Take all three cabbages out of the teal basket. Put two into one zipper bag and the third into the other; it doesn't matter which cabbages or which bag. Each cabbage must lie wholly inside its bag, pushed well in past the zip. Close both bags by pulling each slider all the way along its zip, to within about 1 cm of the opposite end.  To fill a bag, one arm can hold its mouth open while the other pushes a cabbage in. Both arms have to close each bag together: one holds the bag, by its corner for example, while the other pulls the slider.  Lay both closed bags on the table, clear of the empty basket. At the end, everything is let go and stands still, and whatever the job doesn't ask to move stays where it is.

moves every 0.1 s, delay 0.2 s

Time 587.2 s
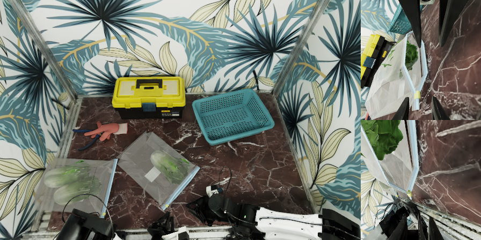C556 R508736304423559523546577455027 L491738296534530589544579456028

R495496505502504500500
R497494506502503501500
R497494507502503501500
R497494506502502501500
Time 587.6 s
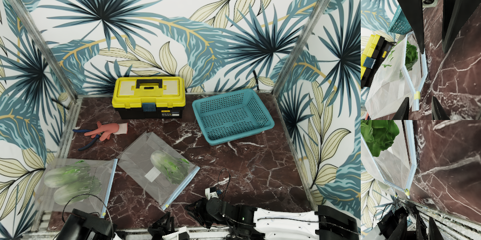C556 R507737303424560524546576454027 L492738296534530589544578456028

R498494506502502500500
R498495506
R498495505
R499497504
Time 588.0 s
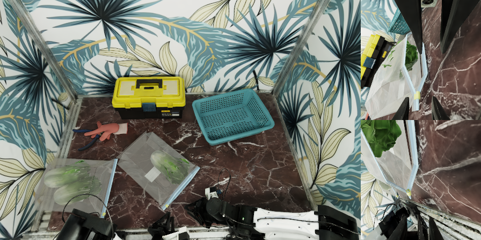C556 R506736304423559525544577455027 L492738296534530589544578456028

R501500502
R502502501
R501502500
hold
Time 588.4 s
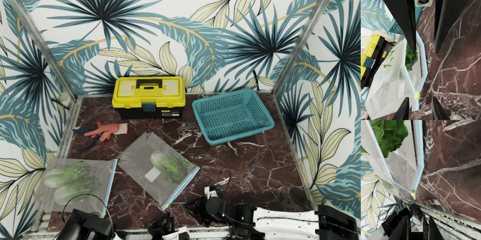C556 R506735304423559526544578455027 L492738296534530589544578456028

hold
hold
hold
L494504506
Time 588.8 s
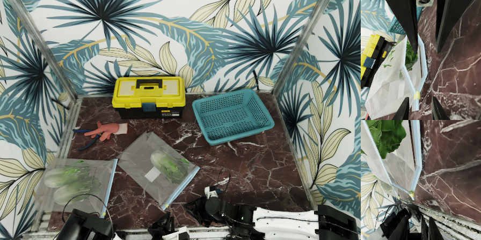C556 R506735304424559526545577455027 L492738296534530589544578456028

L488507511
L483511515
L484509516
L492504511498501496500
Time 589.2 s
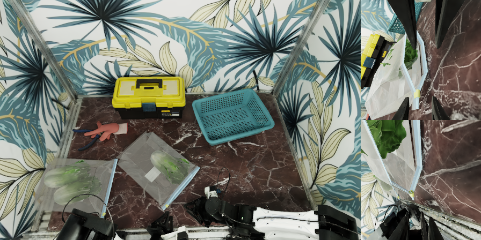C556 R506735304424559526545577455027 L488740299533530589541581458028

L497503507497501495500
L499504505497502495500
L498505505497501496500
L499504503497501496500
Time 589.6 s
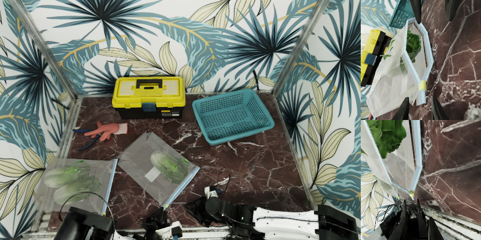C556 R506735304424559526545577455027 L484742302533529590541581458028

L500504503497501497500
L498507503497501498500
L495509505497501499500
L494510505497501499500
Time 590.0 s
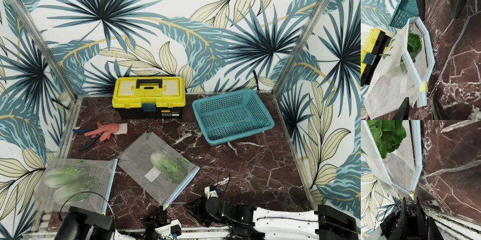C556 R506735304424559526545577455027 L484743303533529590543580458028

L496507503497501498500
L499504501497502498500
L501503500497502498500
L500503500498501498500
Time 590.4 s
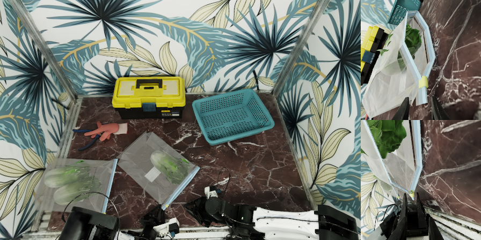C556 R506735304424559526545577455027 L482744305533530590542580458028

L499503500
L499503500
L499502500
hold
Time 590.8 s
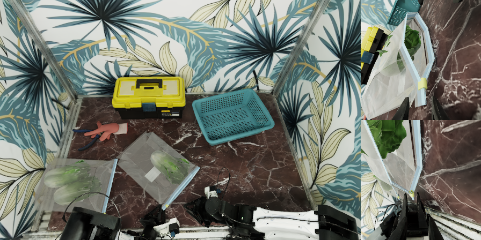C556 R506735304424559526545577455027 L482745305534530589543580457028

hold
hold
L500500500500500500472
L499500500500500500472
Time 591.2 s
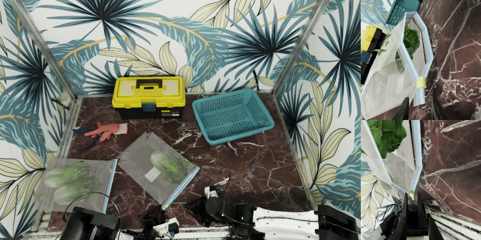C556 R506735304424559526545577455027 L482745305535531589543579456028

L499500500500500500489
L500504498497502501500
L501505498497502501500
L501505498497502501500
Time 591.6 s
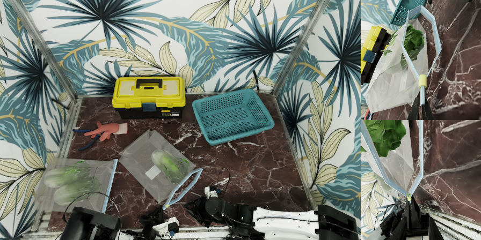C556 R506735304424559526545577455027 L482744305533527590545580459004

L502505498497502501497
L502504498497502501497
L502504498497502501497
L502504498497502501497
L502504498497501500497
L502504498
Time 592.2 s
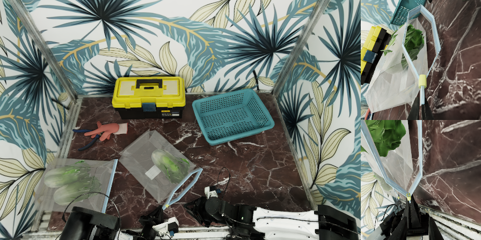C556 R506735304424559526545577455027 L482744305533528590544580459004

L502504498
L502504498
R488496500500500501516 L502498498
R478493501500500501516 L502493498
R477490502500501501509 L502493498
R478490502 L502492498
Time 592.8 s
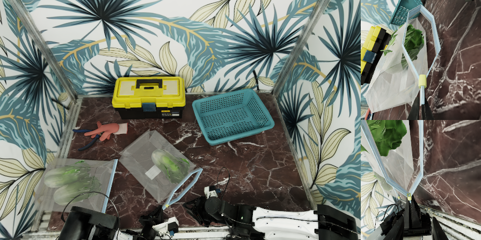C556 R503734304423559526545577455042 L481743305533529590543580458004

R483490502 L503491498
R484492503 L504489498
R487496502 L504489499
R490497502 L504489499501499497497
